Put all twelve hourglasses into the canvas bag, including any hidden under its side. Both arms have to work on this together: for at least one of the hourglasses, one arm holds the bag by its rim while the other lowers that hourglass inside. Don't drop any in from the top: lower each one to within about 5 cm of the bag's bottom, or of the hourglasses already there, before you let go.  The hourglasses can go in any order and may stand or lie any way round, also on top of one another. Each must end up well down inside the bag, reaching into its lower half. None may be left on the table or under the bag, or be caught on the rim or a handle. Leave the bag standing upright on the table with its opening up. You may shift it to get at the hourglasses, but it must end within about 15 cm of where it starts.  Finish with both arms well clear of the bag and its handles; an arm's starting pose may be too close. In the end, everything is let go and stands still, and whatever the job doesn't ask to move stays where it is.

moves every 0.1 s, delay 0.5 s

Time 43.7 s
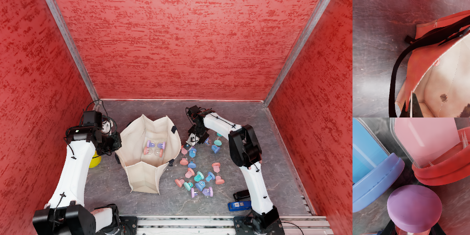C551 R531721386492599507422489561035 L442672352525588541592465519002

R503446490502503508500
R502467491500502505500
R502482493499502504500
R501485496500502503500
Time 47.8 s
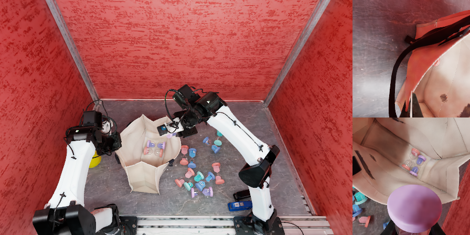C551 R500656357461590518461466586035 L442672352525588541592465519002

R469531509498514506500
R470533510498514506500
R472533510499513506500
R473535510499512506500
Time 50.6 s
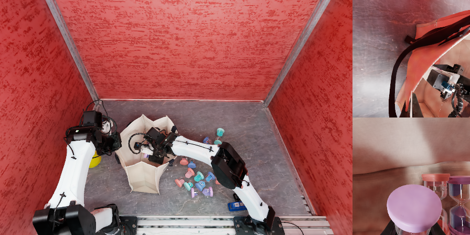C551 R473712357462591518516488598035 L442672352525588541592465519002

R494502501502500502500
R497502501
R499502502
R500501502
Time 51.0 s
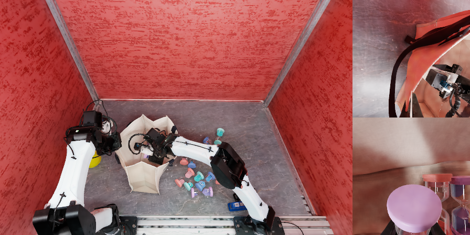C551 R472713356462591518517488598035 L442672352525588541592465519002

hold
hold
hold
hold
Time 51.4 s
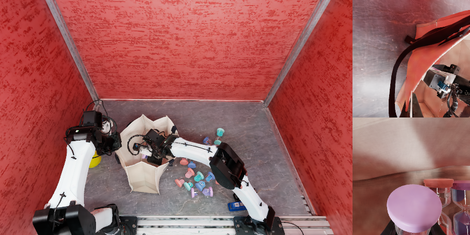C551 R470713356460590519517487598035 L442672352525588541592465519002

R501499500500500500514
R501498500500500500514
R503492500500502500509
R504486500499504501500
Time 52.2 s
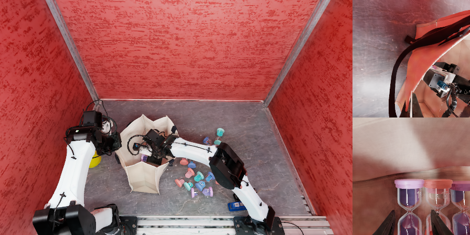C551 R470714357460589520517486598048 L442672352525588541592465519002

R514423499501515507500
R518423498501517507500
R525428495500519505500
R535427495498524504500
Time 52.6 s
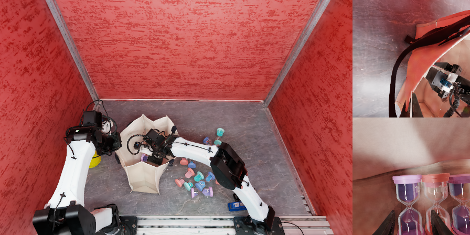C551 R473711356463591521524488596048 L442672352525588541592465519002

R541419495498526506500
R533435496499520505500
R540442498499521505500
R546451500498523504500
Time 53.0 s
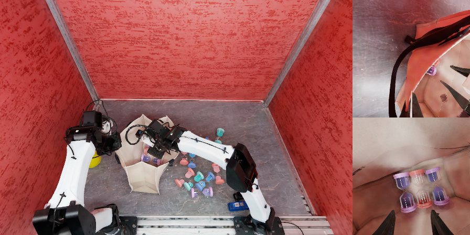C551 R476691357461588527540490591048 L442672352525588541592465519002

R554458504496525503507
R557459508497526504507
R548463508499522505500
R547472507499521504500
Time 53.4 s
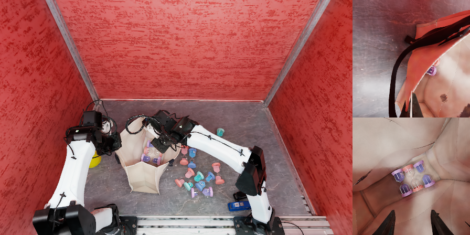C551 R483673356463586534558493581048 L442672352525588541592465519002

R548481508498521503500
R545489507497519502500
R547495509496520501500
R548498510497520501500
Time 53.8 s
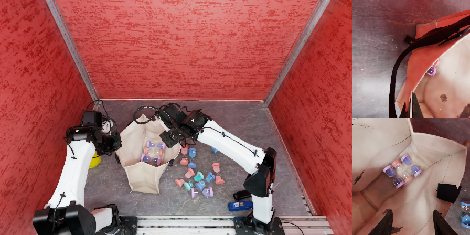C551 R496665358470587538575497566054 L442672352525588541592465519002

R545499509497518501500
R545501510498518502500
R544502511499518502500
R541503510499517502500
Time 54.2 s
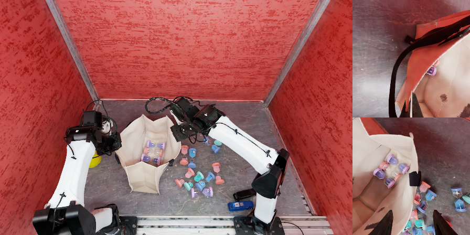C551 R507661361475588541586501550054 L442672352525588541592465519002

R539505513500517502500
R537507514500517502500
R536508513500517501500
R536509513501516501500
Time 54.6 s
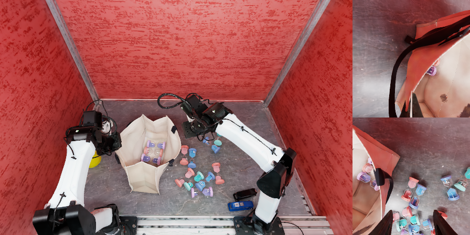C551 R520666365483590539594503533054 L442672352525588541592465519002

R536511513501516501500
R534511513501515500500
R533511514501515500500
R532514515501515500500
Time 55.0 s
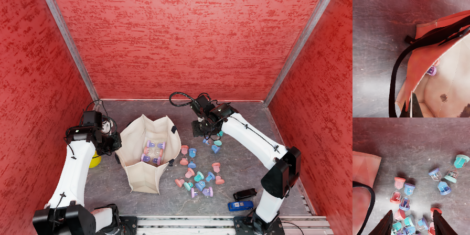C551 R532673370491592537599503516054 L442672352525588541592465519002

R531518513500514499500
R532524513499514498500
R531528514499514498500
R529530514498513498500
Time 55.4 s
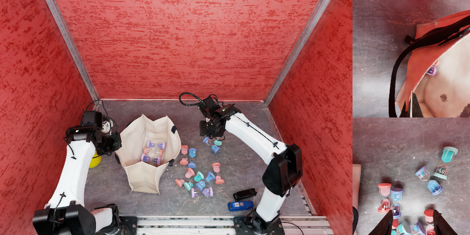C551 R542680374497594535600503500054 L442672352525588541592465519002

R528532514498512498500
R526530514499511498500
R523528512499509498500
R518519509500507498500
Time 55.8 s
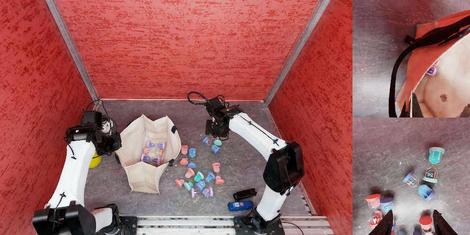C551 R551686378502594534599503486054 L442672352525588541592465519002

R513516508501505498500
R510514507501503498500
R510515506500503498500
R510515505500503497500
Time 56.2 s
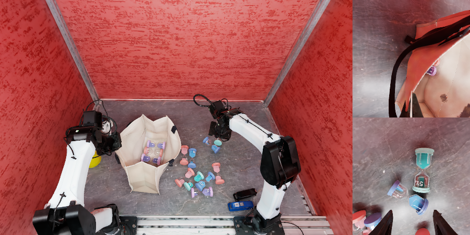C551 R558697382506595530597502475054 L442672352525588541592465519002

R510512503500502497500
R509510502500502498500
R509509502
R510509502
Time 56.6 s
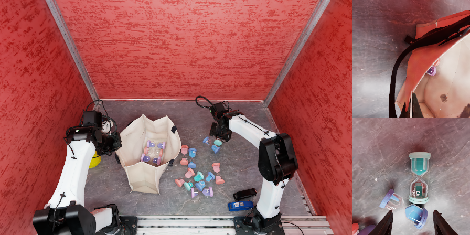C551 R561703384507595531596502471054 L442672352525588541592465519002

R510510502499502498500
R509508500498501498500
R507505499498501498500
R507502498
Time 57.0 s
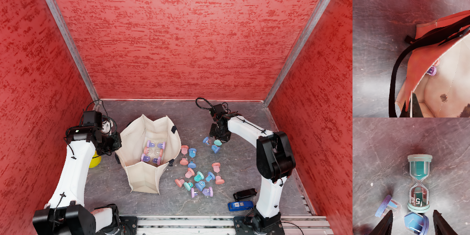C551 R561707386508595531595502470054 L442672352525588541592465519002

R506501498
R506500498
R506500498
R506500498
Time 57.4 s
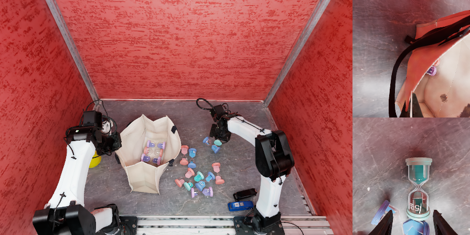C551 R562709387508595531595502469054 L442672352525588541592465519002

R505500498
R503500498
R502500499
hold
hold
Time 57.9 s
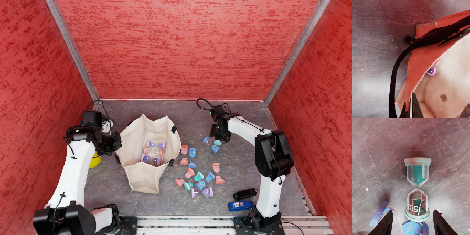C551 R563709387509595530595501469054 L442672352525588541592465519002

hold
hold
R503506506501500499500
R506512512
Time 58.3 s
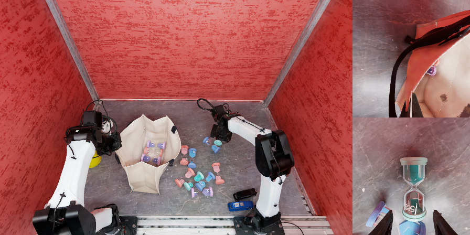C551 R564709386510595529595500468054 L442672352525588541592465519002

R507522515
R505527518
R502523517503499501500
R499518515504498501500
R498511512504499501495
R498507508503499501495
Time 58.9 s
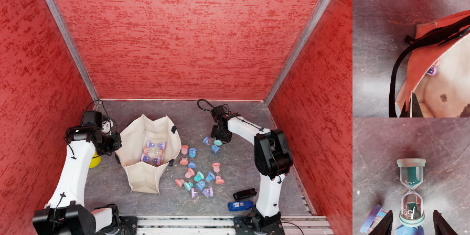C551 R565712387511595528595498468054 L442672352525588541592465519002

R499507505502499501492
R500507504501500501492
R500506503501500501492
R500506501500500501492
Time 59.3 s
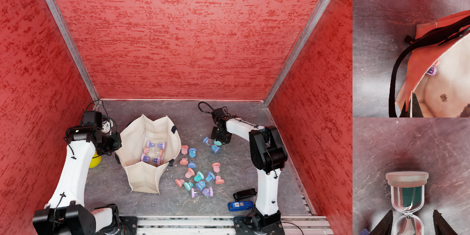C551 R567720391512595528595498468054 L442672352525588541592465519002

R498493498500500501492
R498480494500500500492
R495464491500499501492
R492448489501499501492
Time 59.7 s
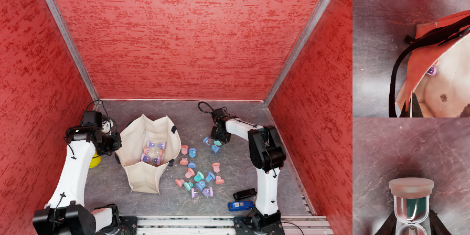C551 R567722392511595530595498469043 L442672352525588541592465519002

R483430487505495503495
R472418486508491505495
R466423483508488506506
R466434482507487507500
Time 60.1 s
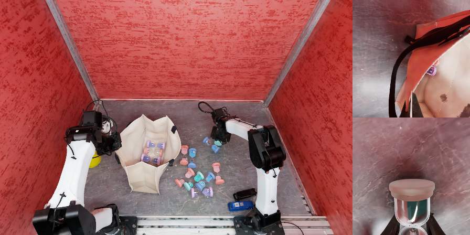C551 R567722392512595529595498469034 L442672352525588541592465519002

R477458487504491506500
R486475491502495504500
R492484497501497504500
R492485500502498504500
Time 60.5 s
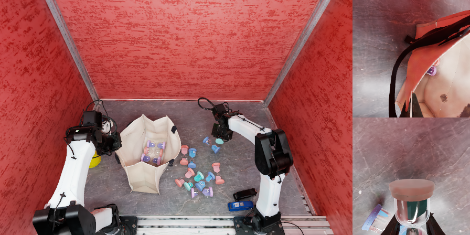C551 R564706387510595530596498473034 L442672352525588541592465519002

R491484502504498504500
R492484503504498504500
R493486502504499504500
R493486502504499503500
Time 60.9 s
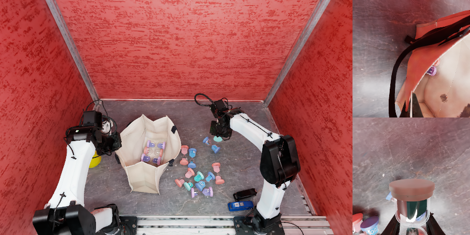C551 R559696384506594532598501480034 L442672352525588541592465519002

R495489502503499502500
R497494502
hold
R501502500
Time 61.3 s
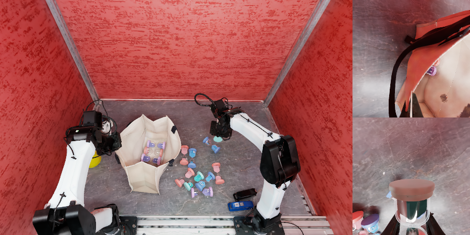C551 R558696383505595532598502481034 L442672352525588541592465519002

R501503500
R501502500
R501502500
R501502500
